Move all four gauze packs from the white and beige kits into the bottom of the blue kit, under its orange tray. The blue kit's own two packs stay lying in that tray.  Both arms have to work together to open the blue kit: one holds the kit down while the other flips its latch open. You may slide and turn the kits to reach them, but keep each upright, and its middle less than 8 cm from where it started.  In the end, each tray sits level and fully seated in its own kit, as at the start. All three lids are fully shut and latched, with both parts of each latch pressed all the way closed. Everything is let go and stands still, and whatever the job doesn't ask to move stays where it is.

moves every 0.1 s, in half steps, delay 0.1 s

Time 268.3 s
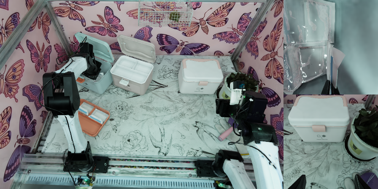C556 R594660347504557582600500495070 L434687414503588547543456579001

L498524468482500507500
L499522474486500507500
L499518478488500505500
L501518480490500504499
L501516484490500504500
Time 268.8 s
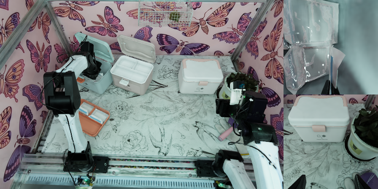C556 R594660347504557582600500495070 L434688412501590543544461581001

L501514488492500502499
L500512492
L500504496
hold
hold
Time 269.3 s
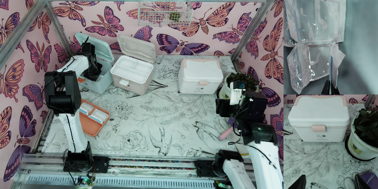C556 R594660347504557582600500495070 L434690410499592539545465582001

hold
L500498502502500500514
L500498502502500500514
L500498502502500500511
hold
hold
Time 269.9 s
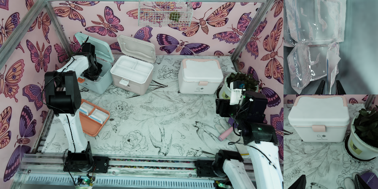C556 R594660347504557582600500495070 L434690410499592539545465582014

hold
L502498502502500498513
L506498500502500496513
L508474496506502492510
L508450490509502490500
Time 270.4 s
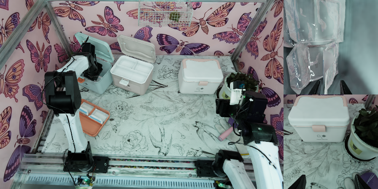C556 R594660347504557582600500495070 L434690410499592540545465582027

L503416476509502488500
L500386462511504487500
L480372451506504490500
L463372448500504494500
L446384457494504498510
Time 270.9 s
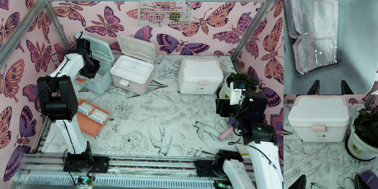C556 R594660347504557582600500495070 L434677406504590543544459580029

L438398461490504500510
L440420467488504501512
L445442475486502501507
L459476482486502499500
L471496487486502499500
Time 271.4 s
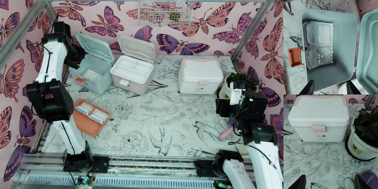C556 R594660347504557582600500495070 L420656404501589545544459580044

L487504487488504497500
L496500492492504496500
L500498494496502496500
L498500494
L498500496
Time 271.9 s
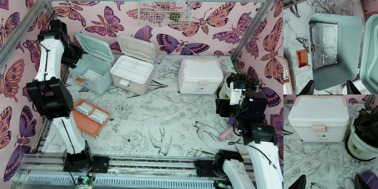C556 R594660347504557582600500495070 L418656403501591541545463581044

hold
hold
hold
hold
hold
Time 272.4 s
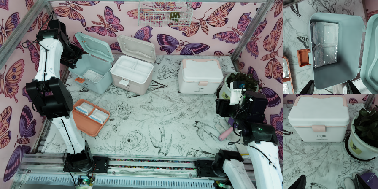C556 R594660347504557582600500495070 L418656403503592540545463582045

hold
hold
L496518466498498508500
L493536432495496516500
L495550394491496520500
L496532386495496524500
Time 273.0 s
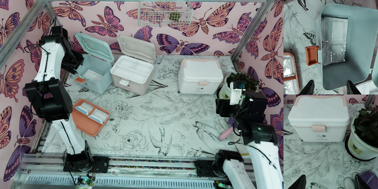C556 R594660347504557582600500495070 L418664395502594533545470584045

L497522388499498526500
L497530390497498526500
L501542388493498524500
L502550386491498524500
L502550384491498522500
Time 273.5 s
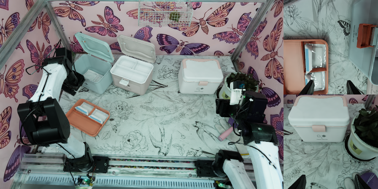C556 R594660347504557582600500495070 L419673370491597524546483587045

L502550384491498522500
L501544398493498520495
L501540408495498518495
L501530434499496514500
L500524450499496512500
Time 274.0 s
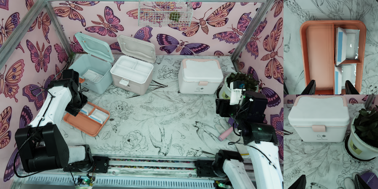C556 R594660347504557582600500495070 L421684348482597516549495587041

L497512472500496510500
L495506484502496508500
L494502490502496506500
L496502492502496506500
L496502490502496506500
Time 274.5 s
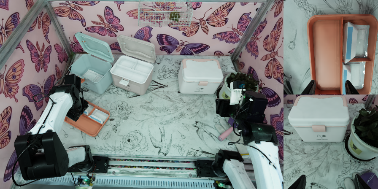C556 R594660347504557582600500495070 L421686344480597515549497587041

L496502490502496506500
L498500492
L498500496
hold
hold
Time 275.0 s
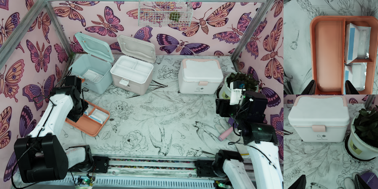C556 R594660347504557582600500495070 L421686343478596515548497588041

hold
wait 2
L499534514508500500500
L497568526514500501500
L499586520512500499500
L497580520510500500500
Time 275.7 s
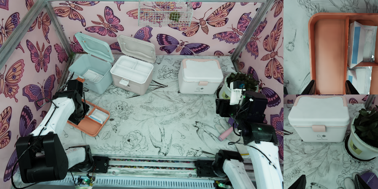C556 R594660347504557582600500495070 L421693342477596516548497588041

L497566512504500500500
L498562500498500498500
L498540500
L498520504
L498504510
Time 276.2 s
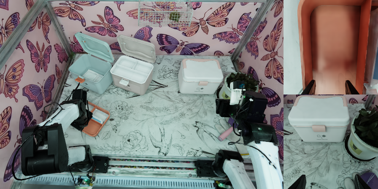C556 R594660347504557582600500495070 L421706341477596515547497588041

L498502508
L498504502
L498504502
hold
hold
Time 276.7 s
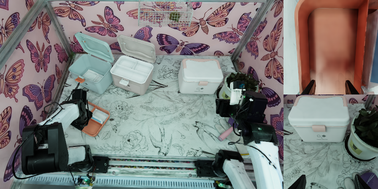C556 R594660347504557582600500495070 L421706342477596516547497588041

hold
hold
hold
hold
hold
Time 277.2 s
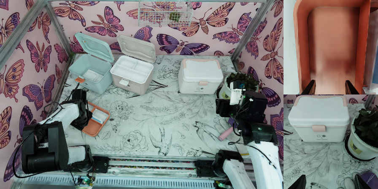C556 R594660347504557582600500495070 L421707341478596515548497588041

hold
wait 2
L500498502500500502513
L500498500500500502513
L500500500500500502508
hold
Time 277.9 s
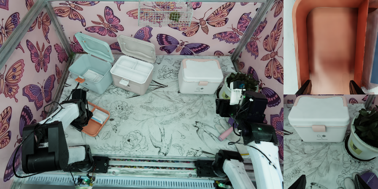C556 R594660347504557582600500495070 L421706342478596516548497588052

hold
hold
L498500498500498502515
L498500498500500502515
L498500498500500500509
L498500496500500500508
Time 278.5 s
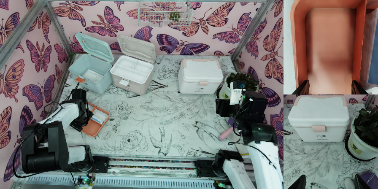C556 R594660347504557582600500495070 L421706342478596516548496588059

L500500496500500500508
L500500496500500500508
L500500498500500500508
L500500498500500500508
L500500498500500500508
L503482476490500498508
L504462456482500497508
L504426458484502497508
L505400474490502496508
L501378484498502494508
L501370486500502494508
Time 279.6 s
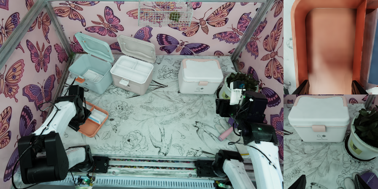C556 R594660347504557582600500495070 L421695339478597513548499588059

L500366496506500494508
L502366508510500492508
L500390538512500491508
L499410564512500491508
L501452594504502492508
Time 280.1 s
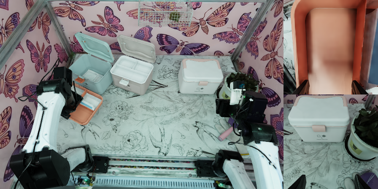C556 R594660347504557582600500495070 L419667344478595523546489588059

L502480614500502492508
L502492626500502492508
L503494636502502492508
L503488644506500492508
L501488646508500494508
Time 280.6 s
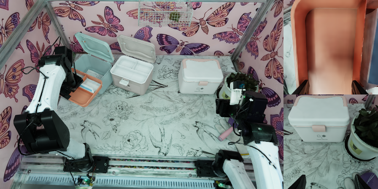C556 R594660347504557582600500495070 L417663365480596519547492588059

L505494642508498494508
L508500632506498494508
L518510617502498494508
L523516603498500494508
L525524595498500496508
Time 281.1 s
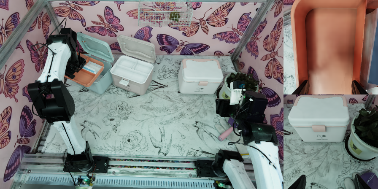C556 R594660347504557582600500495070 L416662392480595522546489588059

L525526593500500498508
L521538569496500498508
L520546545492500500508
L513536519492498500508
L508522510496498500508
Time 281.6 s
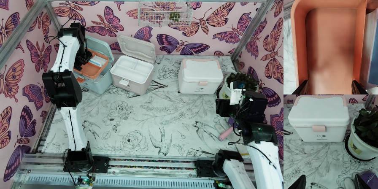C556 R594660347504557582600500495070 L420668407480596521548490587059

L504508508500498500508
L502504510502498500508
L504504510502498498508
L504504510502498498508
L504504510502500498508
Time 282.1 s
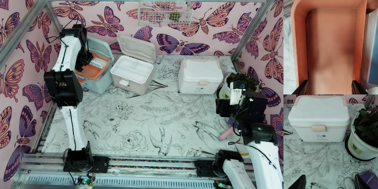C556 R594660347504557582600500495070 L420669407480596519547492588059

L504506508500500498508
L504508506500500498508
L504506506500500498508
L504502502500500498508
L502500502500500498508
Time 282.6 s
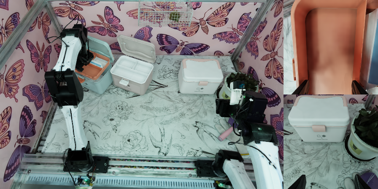C556 R594660347504557582600500495070 L420670408480596519547492588059

L502500502500500498508
L500510502500500500508
L498522502498500502508
L498534500496500504508
L498540498494500504508
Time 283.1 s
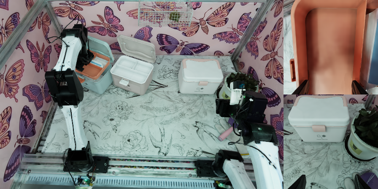C556 R594660347504557582600500495070 L420671408480596520546492588059

L496536498494500504508
L494530500498500506508
L492536496496500506508
L493542488492500506508
L494526490496500504508
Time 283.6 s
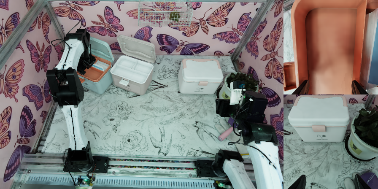C556 R594660347504557582600500495070 L421678408480596517547495588059

L492514492496500504508
L492506490498500504508
L492502490498500504508
L492502490498500504508
L494500490498500504508
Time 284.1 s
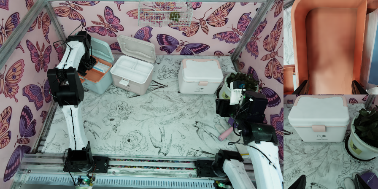C556 R594660347504557582600500495070 L421680408479596516547495588059

L494498490496500504508
L494498490496500502508
L494498490496500502508
L496498494498500502508
L498498494498500502508
L498498494498500502508
L496498494498500502508
L498498494498500502508
L498498494498500502508
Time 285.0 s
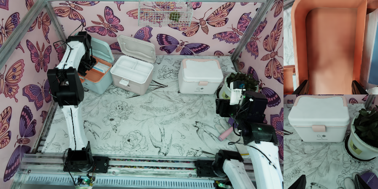C556 R594660347504557582600500495070 L421680408479596517547495588059

L498498496498500502508
L498498496498500500508
L498498496498500500508
L500498496498500500508
L500498496498500500508
L500498496498500500508
L500498496500500500508
L500498500502500498508
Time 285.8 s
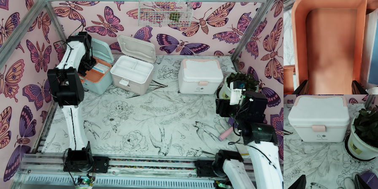C556 R594660347504557582600500495070 L421680407477596515547497588059

L502498502502500498508
L502498502502500498508
L502498502502500498508
L502498502502500498486
L502498502502500498486
L502498504502500498490
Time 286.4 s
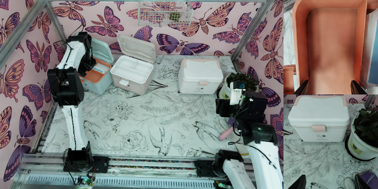C556 R594660347504557582600500495070 L420681407477596515547498588052

L502496508
L502498510
L500500500500500500500
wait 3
L504480500502500498500
L508460500506500494500
L517438517515506487500
L526422535525512483500
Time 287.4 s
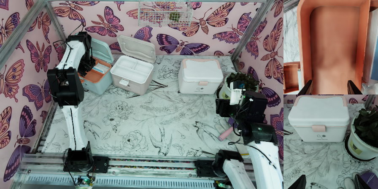C556 R594660347504557582600500495070 L421679406478597514547498588047

L535402526533520472500
L542392508536528466500
L548378494542534460500
L552372489548538458500
L550386498548538458500
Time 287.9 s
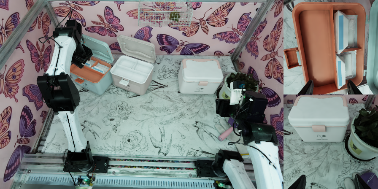C556 R594660347504557582600500495070 L426658406497594535554472579047

L548402506546536460500
L542422536542534464507
L539432562540532468507
L532456589535526474517
L525476607531524478513
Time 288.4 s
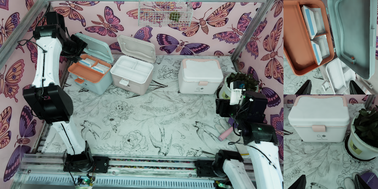C556 R594660347504557582600500495070 L431639406523580556556442560056

L517504601521518483507
L510520586513514487500
L509514560510510492500
L506500544512508495500
L506496534510506496500
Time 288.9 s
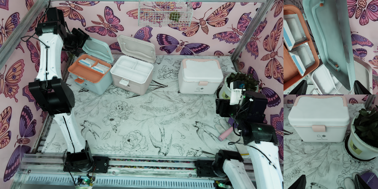C556 R594660347504557582600500495070 L433639417532573560555434551065

L506502532508506496500
L505504530508506498500
L503508530506506498500
L503512526504504498500
L503508518
